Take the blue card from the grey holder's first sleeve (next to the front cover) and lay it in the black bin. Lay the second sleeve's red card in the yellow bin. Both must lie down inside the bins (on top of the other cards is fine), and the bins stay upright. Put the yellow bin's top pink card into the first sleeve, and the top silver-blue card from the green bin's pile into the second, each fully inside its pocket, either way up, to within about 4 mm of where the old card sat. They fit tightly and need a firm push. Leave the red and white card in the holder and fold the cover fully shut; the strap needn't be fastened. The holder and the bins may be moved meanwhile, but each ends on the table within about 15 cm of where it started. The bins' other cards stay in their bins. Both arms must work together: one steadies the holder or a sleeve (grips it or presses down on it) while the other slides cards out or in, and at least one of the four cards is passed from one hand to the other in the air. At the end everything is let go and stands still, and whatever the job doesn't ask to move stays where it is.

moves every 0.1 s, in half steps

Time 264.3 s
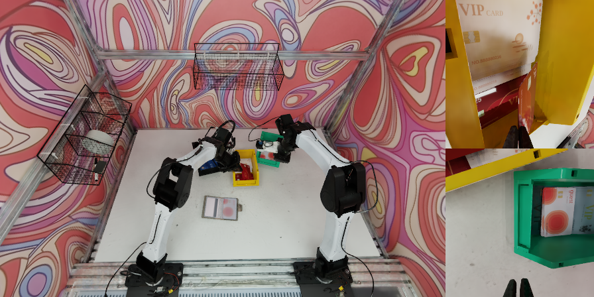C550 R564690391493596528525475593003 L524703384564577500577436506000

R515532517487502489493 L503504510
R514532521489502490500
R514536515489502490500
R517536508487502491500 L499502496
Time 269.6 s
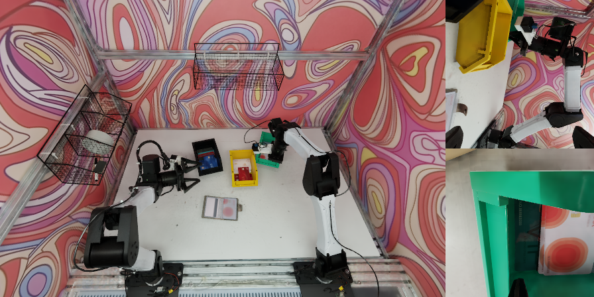C550 R565710401498599513527488596000 L478675362592518536511403520090

R516502483 L475426474537506474500
R522496474497496503500 L493428481538510486500
R532488465497492503500 L502436485536512495500
R534478464501490504500 L502452485529510499500
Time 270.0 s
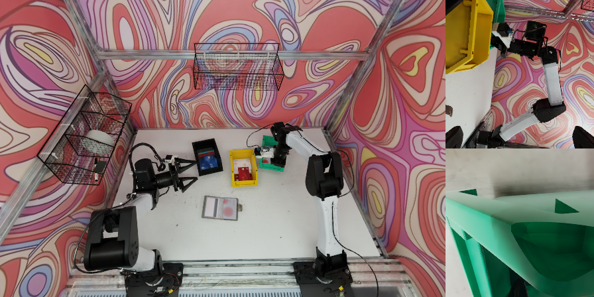C550 R568713396497600509525492597000 L476671362592508537502401514090

R535472466503488503500 L502464483525510500500
R531472469505486503500 L500466485525508500500
R530474474505486505500 L501470487523506500500
R532478471505486505500 L500478492519504501500
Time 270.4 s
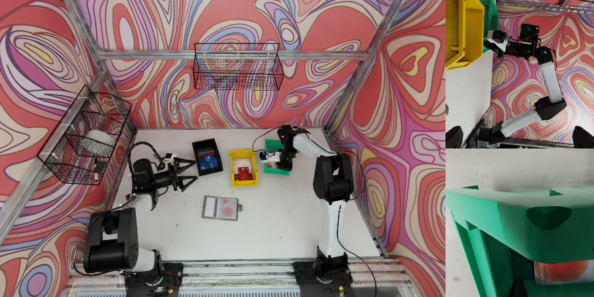C550 R573712391496600508520493598000 L476668360594505535502400509090

R533480469505486503500 L499486496513502501500
R533480467505486503500 L500492500509500502500
R531480467505486503500
R531482469503486503500
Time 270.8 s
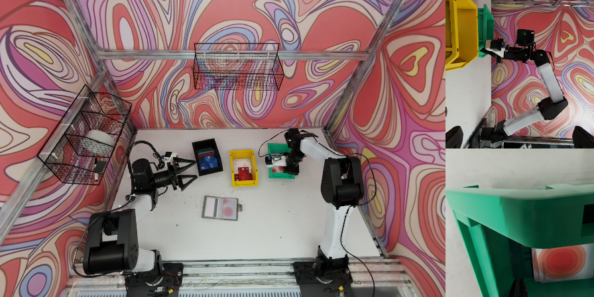C550 R579711384495600508513493599000 L476666359594503534502400504090

R533482469503486503500
R533484467503484503500
R534486462502484501500
R534486462502484501500
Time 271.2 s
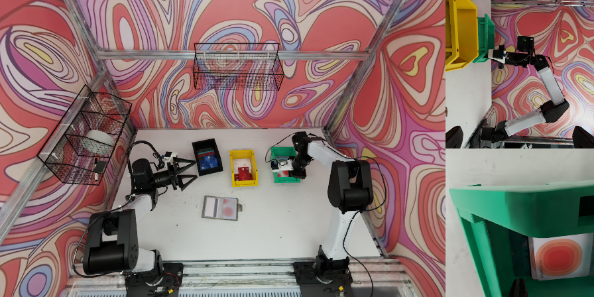C550 R584711379493600507507493600000 L476666359594503534502400503090

R523486476502488501500
R512486489502492501500
R497468503507496504500
R488448511510498508500
